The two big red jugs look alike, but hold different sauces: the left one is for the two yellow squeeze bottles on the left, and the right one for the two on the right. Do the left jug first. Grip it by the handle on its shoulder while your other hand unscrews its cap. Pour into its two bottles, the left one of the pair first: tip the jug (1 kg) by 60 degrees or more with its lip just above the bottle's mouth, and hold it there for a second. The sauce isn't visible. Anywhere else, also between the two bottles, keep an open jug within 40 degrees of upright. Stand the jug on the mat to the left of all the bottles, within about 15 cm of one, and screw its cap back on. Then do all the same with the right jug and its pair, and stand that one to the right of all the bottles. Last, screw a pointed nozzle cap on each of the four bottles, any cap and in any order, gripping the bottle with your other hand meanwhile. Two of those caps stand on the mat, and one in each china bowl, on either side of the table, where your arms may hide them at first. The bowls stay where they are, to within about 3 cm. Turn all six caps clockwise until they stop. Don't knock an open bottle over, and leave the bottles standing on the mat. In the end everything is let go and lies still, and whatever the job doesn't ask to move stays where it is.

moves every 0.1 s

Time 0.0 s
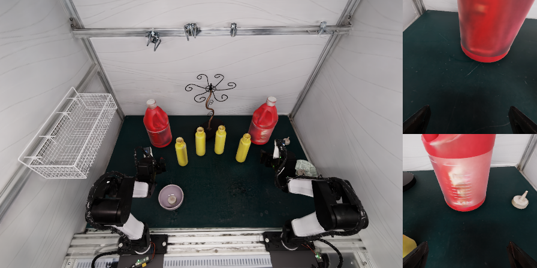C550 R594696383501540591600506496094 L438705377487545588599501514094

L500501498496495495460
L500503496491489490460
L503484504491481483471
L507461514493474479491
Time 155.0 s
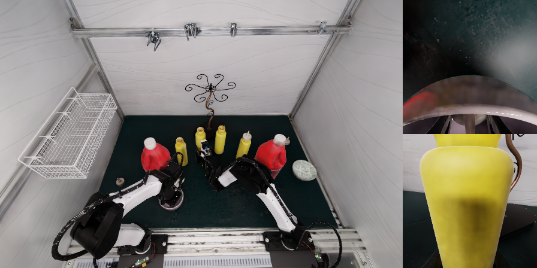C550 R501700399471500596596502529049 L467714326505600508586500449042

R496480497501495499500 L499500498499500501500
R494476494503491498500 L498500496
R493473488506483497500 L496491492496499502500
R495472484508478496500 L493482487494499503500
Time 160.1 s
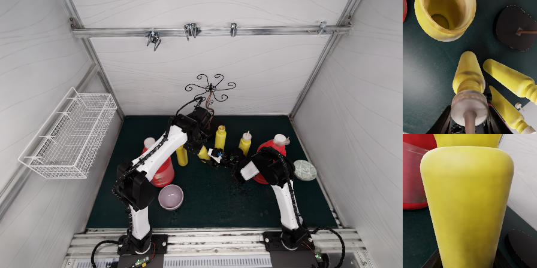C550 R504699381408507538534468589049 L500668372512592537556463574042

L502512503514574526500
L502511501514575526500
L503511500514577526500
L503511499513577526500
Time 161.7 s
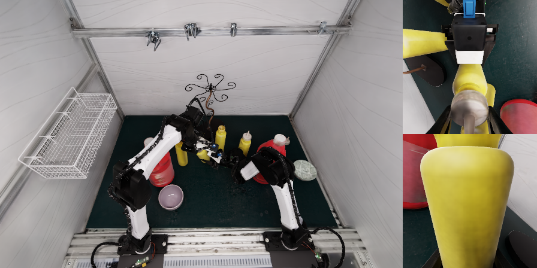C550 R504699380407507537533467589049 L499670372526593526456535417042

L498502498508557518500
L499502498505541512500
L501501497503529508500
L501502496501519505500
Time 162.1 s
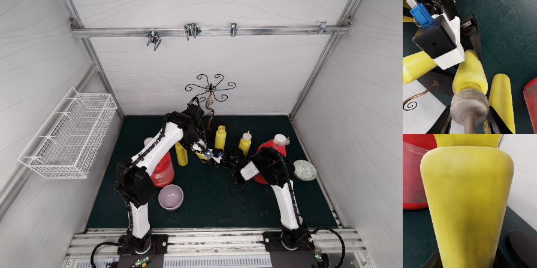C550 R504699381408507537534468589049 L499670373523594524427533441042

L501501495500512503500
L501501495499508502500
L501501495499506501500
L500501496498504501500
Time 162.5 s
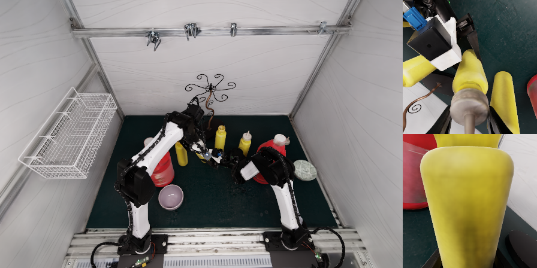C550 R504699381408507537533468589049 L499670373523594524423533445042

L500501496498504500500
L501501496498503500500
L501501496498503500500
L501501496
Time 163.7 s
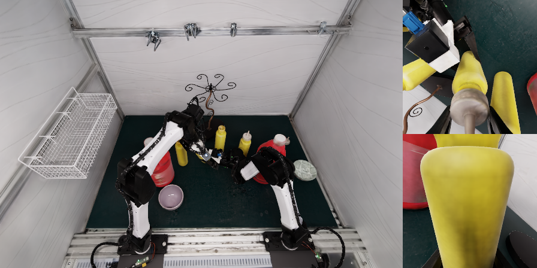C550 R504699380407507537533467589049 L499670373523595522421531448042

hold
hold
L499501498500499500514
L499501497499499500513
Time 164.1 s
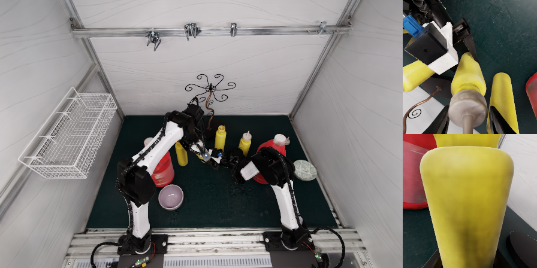C550 R504699380407507537533468589048 L499670371523595519421530447051

L496495495499499501508
L493487495500499501500
R500501501 L489474491500497502500
R500503501499501500500 L486463488500496502500
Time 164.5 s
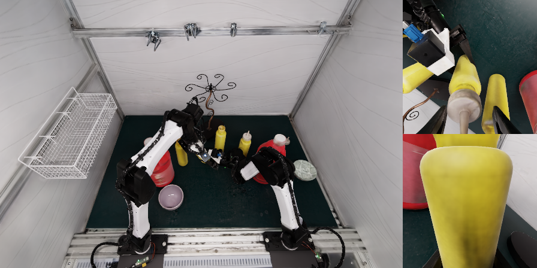C550 R504699380407507536532468589048 L498667368523596516420528447055

R500495502 L477450489504485501500
R501486503499502500500 L467443491508475501500
R501482507499506501500 L453447493514459499500
R501477510501509504500 L441446495520448496500
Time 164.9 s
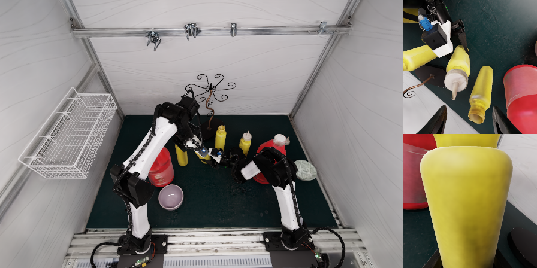C550 R504699381408511538534472590048 L490655364518596522432528432055

R500475517502516508500 L434449492525442493500
R499473521502522511500 L434454494528441490500
R499473522502525512500 L437463498530440487500
R501472524504528513500 L439468501531440485500
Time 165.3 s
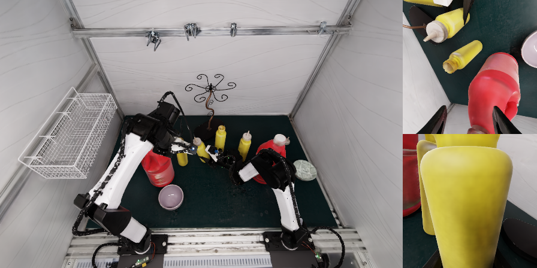C550 R503699384417511554551479583048 L471645355506590544475543414055

R503473526504529514500 L440471501533440482500
R504474527504529514500 L441472500535441479500
R504477527504529515500 L442478498535441476500
R504479528504529515500 L444482498535441473500
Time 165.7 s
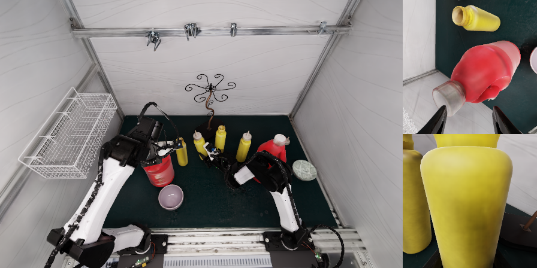C550 R503697388430509571570485570048 L456644350492581558519558421055

R504483526503529514500 L448491499534442470500
R504485525503529514500 L451498500533443468500
R504486524503528514500 L453505502533443467500
R503490522502527513500 L455508503533443466500
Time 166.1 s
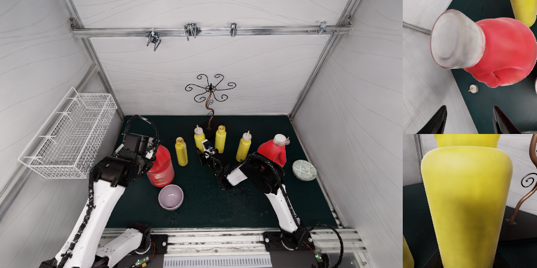C550 R502696394452505588588494548048 L440652344477574563573556461055

R503494518501523511500 L456514505533444468500
R501495515502519510500 L456518507532444469500
R500495511503513508500 L456526508530445473500
R498496509504508507500 L456532510529446475500
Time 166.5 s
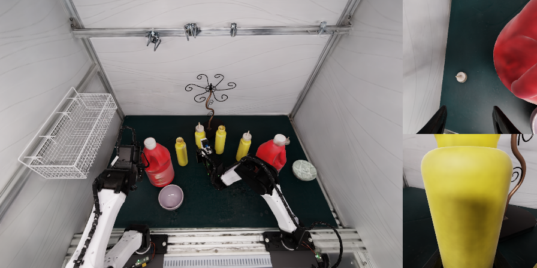C550 R502697398467504594594499533048 L428667341464574556593535512055

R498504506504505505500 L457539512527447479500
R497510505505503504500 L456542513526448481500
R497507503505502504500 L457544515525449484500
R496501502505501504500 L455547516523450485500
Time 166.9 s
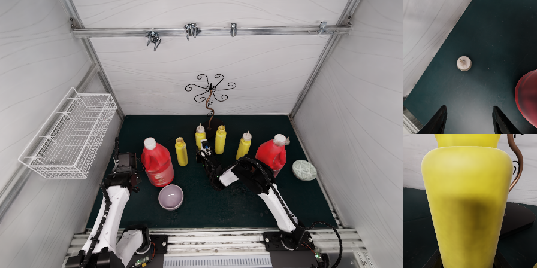C550 R502700399470503595595501530048 L416688339455580540580516558055

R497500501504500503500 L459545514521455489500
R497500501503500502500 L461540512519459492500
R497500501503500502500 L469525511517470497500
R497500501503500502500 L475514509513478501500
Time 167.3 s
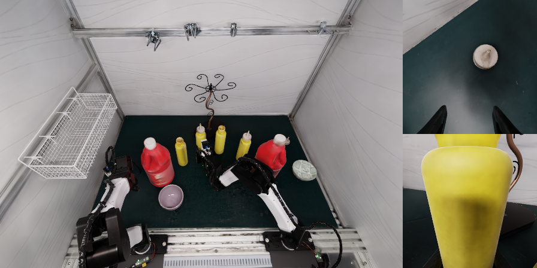C550 R502700399470503595595501530048 L409705338454585524557508582055

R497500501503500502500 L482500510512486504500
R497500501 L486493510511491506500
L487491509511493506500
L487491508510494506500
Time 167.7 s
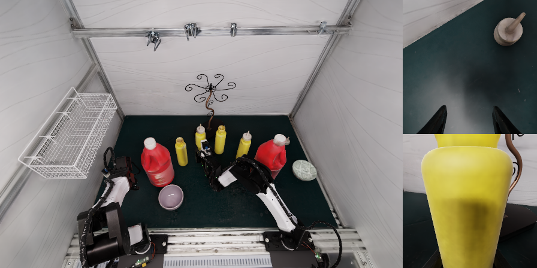C550 R501700399471500596596503529048 L407707338454585524552504586055

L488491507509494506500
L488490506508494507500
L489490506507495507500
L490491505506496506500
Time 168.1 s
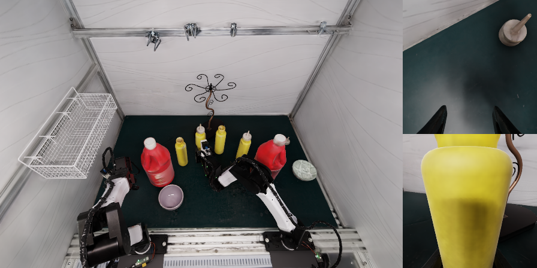C550 R501700399471500596596502529049 L406706339451583526549502587055

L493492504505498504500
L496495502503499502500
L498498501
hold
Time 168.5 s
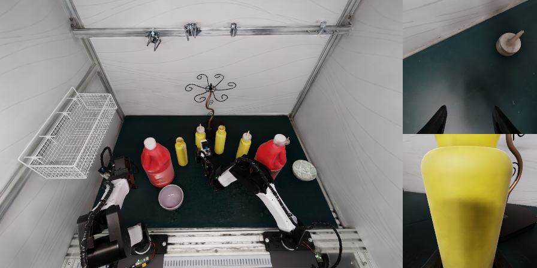C550 R501700399471500596596502529049 L404704340448580528547499588055

hold
L501502499
L501502499
L501502499
L501502499
L501502499
L501502499
L501502499
R501500500500500500524 L496496511502502503494
R500500500500500500524 L490491523504504506494
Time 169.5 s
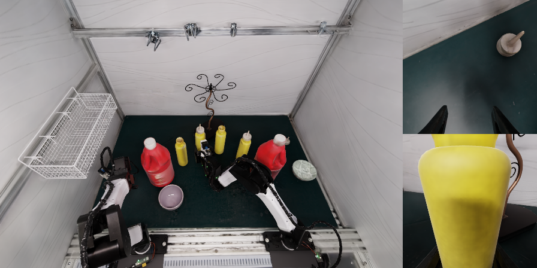C550 R501700399471500596596502529064 L404705341447580528547499588052

R501499500500500500515 L479484543508506511500
R501498500 L469474561511507515500
R504496493501501501500 L463469572513506516500
R507495486502502502500 L460467576513505516500
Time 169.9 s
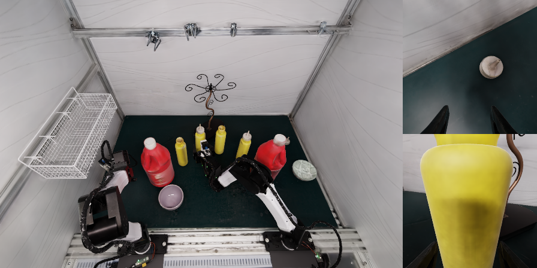C550 R501701398470500595595502530072 L397704355443574535552500586050

R510494472502500502500 L467482561508500511500
R512489463503499504500 L474496546504495506500
R506482448504489504500 L484505527502496503500
R498471439505480505500 L491508515501497502500
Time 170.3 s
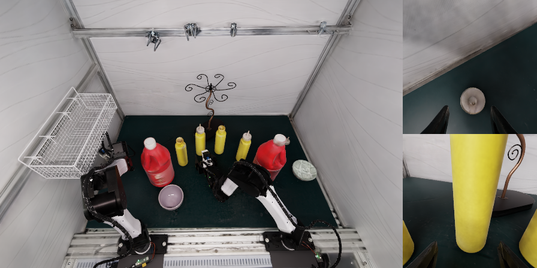C550 R504708385465507593594498535072 L390705367439571535551502586050

R484466447504466506500 L495502509503498502500
R471468460503455506500 L495496508504498502500
R467472474503452506500 L495495507504498502500
R472478481502452505500 L496495506503499502500
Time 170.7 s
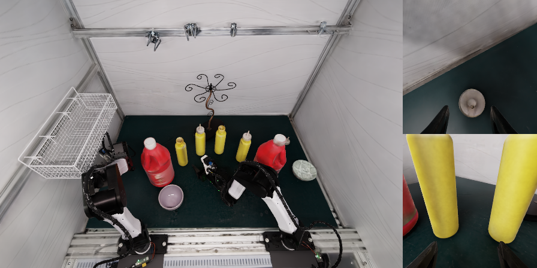C550 R498706374432507573574501568072 L390706367439571535551502586050

R470480489502459505500 L496495506503499502500
R463480496503465505500 L496495506503499502500
R465481502504478505500 L497496505
R474492504502489502500 L498497504
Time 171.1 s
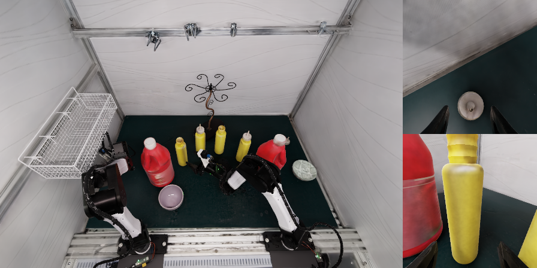C550 R488698376414498551551501586072 L389706368438570535550501587050

R488504501499495499500 L498498503
R495506501 L499498502
R499503500 L500498502
L500498502
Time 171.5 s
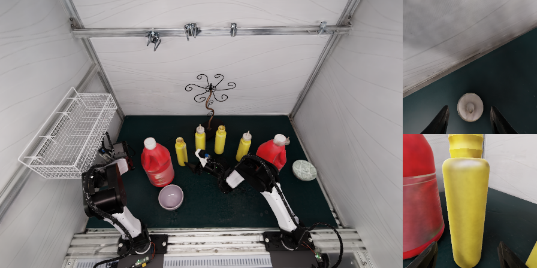C550 R486700376413500549549502587072 L389706369437569536550501587050

L500498501
hold
hold
hold
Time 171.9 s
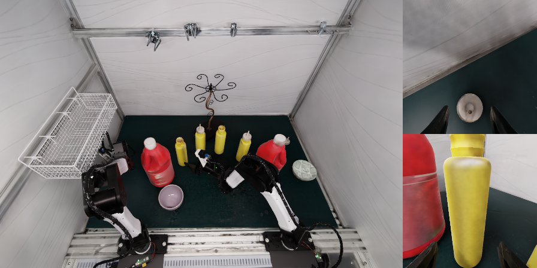C550 R486700376412500548548502588072 L389705369437569536550500587050

hold
R492501505499501499500 L499505503501500500509
R485503509 L499511505502500500509
R481503512 L499518504502500500506
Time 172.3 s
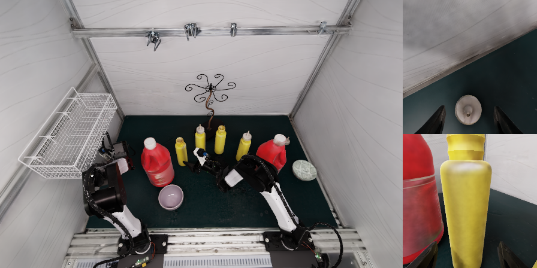C550 R483699378412499548548502588072 L389706370437568536550500587058

R480506511 L500522501
R484507509 L501523498
R487505509 L502524495499500499500
R491503507499502499500 L502522494
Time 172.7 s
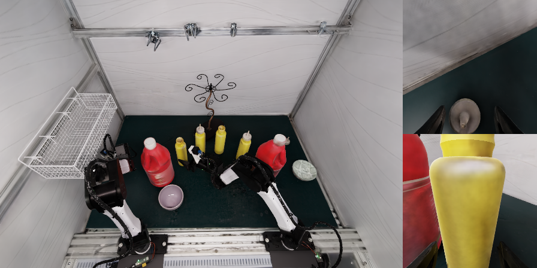C550 R477699381412500547547502588072 L388712371436568537550499587058

R493501505 L502520493
R496502503 L503518492498500499500
R498503502 L503517491497500499500
R500503502 L503514492497500499500
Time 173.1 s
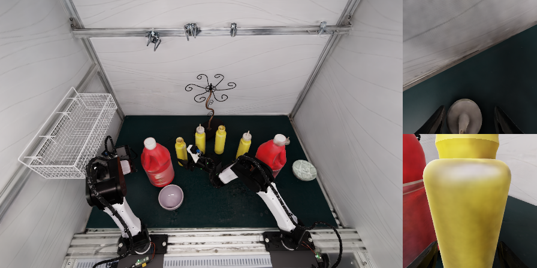C550 R476699381412500547547502588072 L388714371437568537550499587058

R500503502 L503512491497500499500
R500502501 L503510491497500499500
R500502501 L503510491497500499500
L503510491497500499500
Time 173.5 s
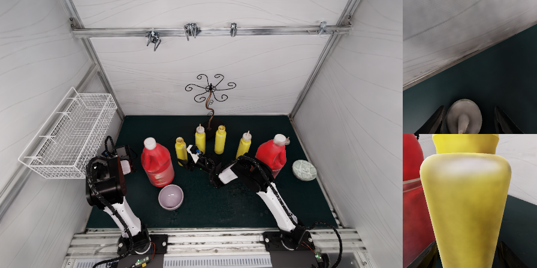C550 R476700382412501548548502588072 L388715371437568537550499587058

L503510491497500499500
L503509492
L501506495
L501502498
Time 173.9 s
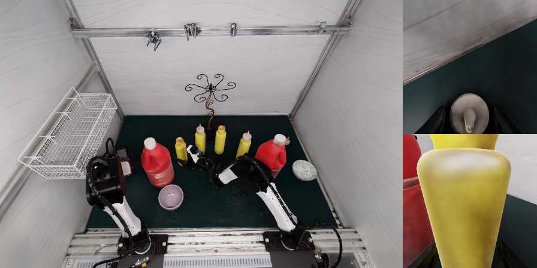C550 R476700382413501549549502587072 L389717369437569535550501587058

hold
hold
hold
R500499500501499501472 L500500500500500500480
R500499500501499501472 L500500500500500500480
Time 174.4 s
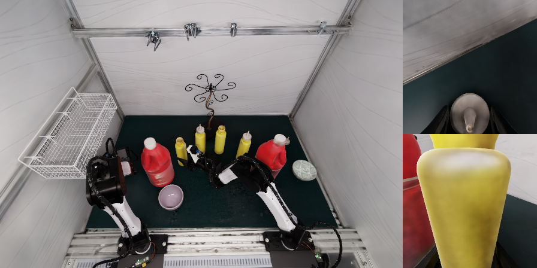C550 R476700382413501549549502587055 L389717369437569535550501587046

R500499500501499501485 L500500500500500500488
R501499500500499501495
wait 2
R500499499501500500506 L500501499499500500507
L501502497498500499500
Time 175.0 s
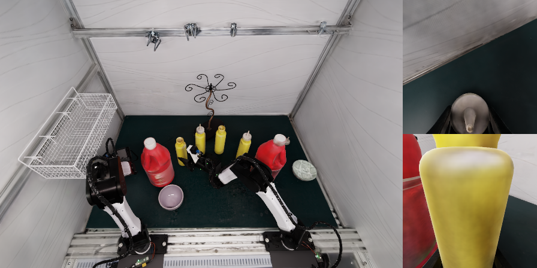C550 R476700382413501549549502587049 L389717369437569535549501587042

R500500499 L502494493496500498500
R501501500499500500500 L504486490495499497500
R500492500 L507464494499496495500
R500484499500499499500 L510441501504493493500
R504480497502498498500 L520435524513484487500
